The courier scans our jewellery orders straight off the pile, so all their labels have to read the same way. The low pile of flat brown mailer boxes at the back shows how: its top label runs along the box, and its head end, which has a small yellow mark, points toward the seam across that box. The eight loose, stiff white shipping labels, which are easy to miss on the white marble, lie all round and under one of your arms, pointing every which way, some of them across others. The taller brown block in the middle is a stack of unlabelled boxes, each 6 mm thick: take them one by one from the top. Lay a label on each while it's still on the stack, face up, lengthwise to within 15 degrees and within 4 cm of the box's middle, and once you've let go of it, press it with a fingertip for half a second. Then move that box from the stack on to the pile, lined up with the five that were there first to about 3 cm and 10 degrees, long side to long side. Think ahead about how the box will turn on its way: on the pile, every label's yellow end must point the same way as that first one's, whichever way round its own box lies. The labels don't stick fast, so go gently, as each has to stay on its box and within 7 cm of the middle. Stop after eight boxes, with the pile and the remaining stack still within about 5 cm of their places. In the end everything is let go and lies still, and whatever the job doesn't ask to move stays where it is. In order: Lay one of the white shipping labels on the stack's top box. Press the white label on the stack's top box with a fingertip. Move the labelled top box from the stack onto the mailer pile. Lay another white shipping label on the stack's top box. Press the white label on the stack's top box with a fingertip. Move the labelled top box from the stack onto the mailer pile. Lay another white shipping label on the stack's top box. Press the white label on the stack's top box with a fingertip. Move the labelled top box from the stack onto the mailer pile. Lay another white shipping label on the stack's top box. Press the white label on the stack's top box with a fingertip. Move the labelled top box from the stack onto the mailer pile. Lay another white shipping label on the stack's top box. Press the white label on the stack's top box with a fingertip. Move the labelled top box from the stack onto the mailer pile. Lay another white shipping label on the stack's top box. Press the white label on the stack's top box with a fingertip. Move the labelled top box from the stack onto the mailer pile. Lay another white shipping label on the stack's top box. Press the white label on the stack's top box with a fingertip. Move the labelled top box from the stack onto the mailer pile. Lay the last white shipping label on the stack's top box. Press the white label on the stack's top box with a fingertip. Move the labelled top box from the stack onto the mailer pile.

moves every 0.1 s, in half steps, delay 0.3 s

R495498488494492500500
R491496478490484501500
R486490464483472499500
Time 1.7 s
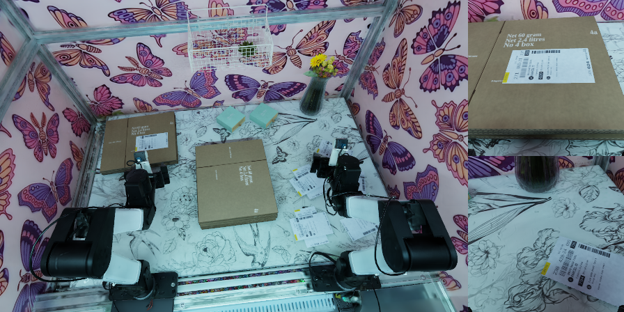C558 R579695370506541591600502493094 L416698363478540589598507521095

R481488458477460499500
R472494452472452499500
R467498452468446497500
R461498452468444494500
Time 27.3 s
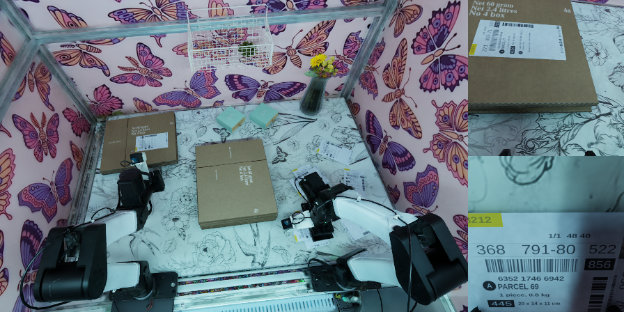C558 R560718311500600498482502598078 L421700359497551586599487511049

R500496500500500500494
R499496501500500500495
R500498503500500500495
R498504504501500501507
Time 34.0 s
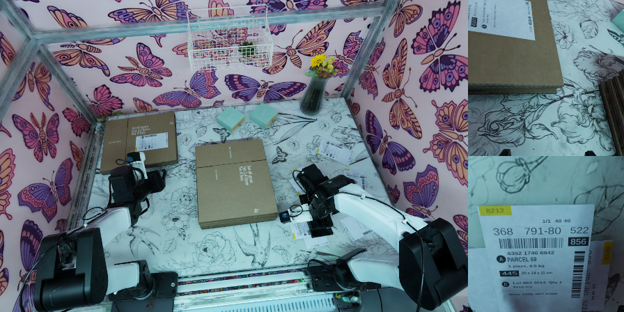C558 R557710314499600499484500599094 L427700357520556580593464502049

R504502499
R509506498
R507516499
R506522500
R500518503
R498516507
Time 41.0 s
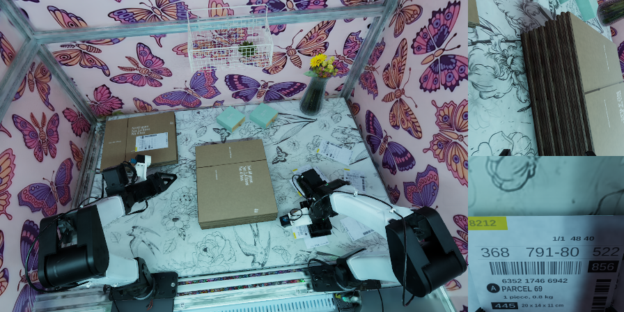C558 R559717314500600497484503599076 L444700349573542554554416492049

L529480484485520457500
L526480484486518461500
L523480487487516465500
L523484490487516465500
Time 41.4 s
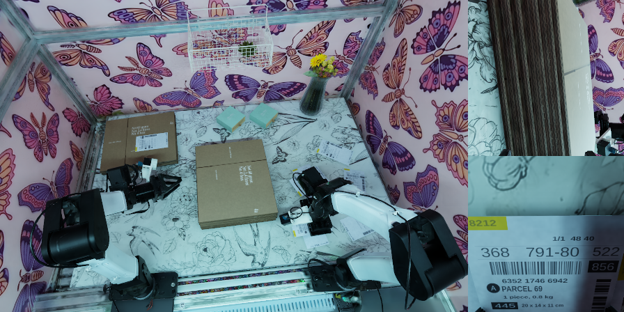C558 R559715314500600497484503599076 L450699345587527541531405497049

L520486490487514468500
L523486490489516470500
L525488485487516468500
L522492485487514474500
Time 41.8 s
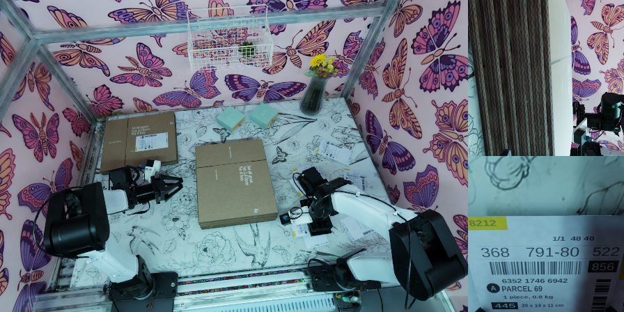C558 R559715314500600497484503599076 L452698344591518536520402499049

L516496485490512480500
L509492492492510486500
L506496492493508490500
L506500492492506491500
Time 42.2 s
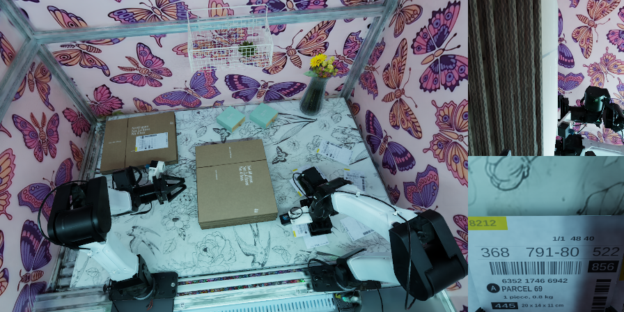C558 R559715314500600497484503599076 L454697343594510532510401501049

L506502492492506491500
L506502495492504494500
L503500497496504496500
hold
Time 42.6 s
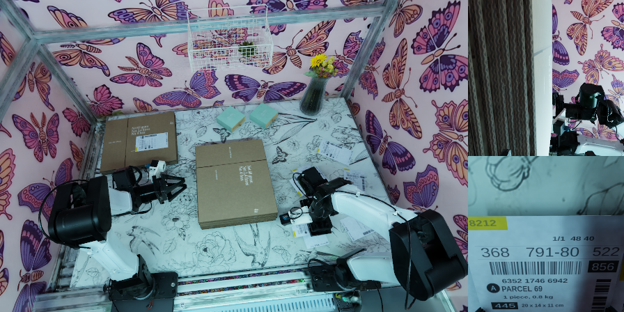C558 R559715314500600497484503599076 L455696343595508530507400502049

hold
hold
hold
hold
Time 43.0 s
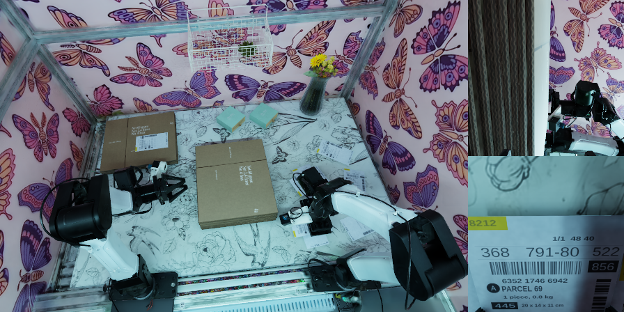C558 R559715314500600497484503599076 L455696342596506528505400503049

hold
hold
hold
R500486500503500500500
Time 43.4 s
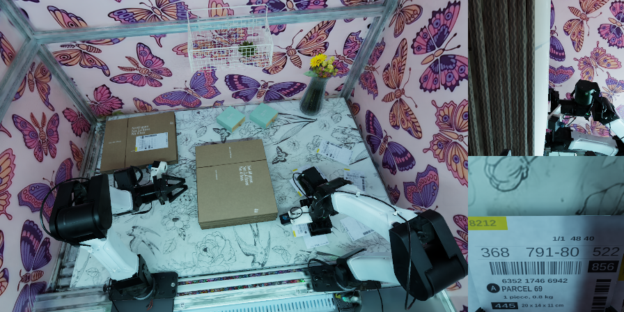C558 R559715314500600498484502599076 L455696342596506528505400503049

R500470500506500500500
R499440501507510502500
R499420499503518500500
R499408493499534501500
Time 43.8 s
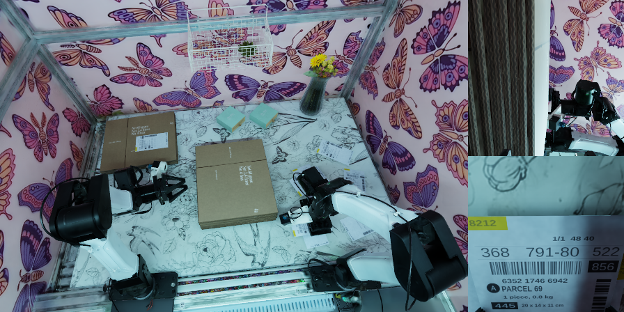C558 R558712315498600501484498599076 L455696342596506528506400503049

R501408486494544500500
R486418485489552500500
R473428492486556499500
R453456505485558498500
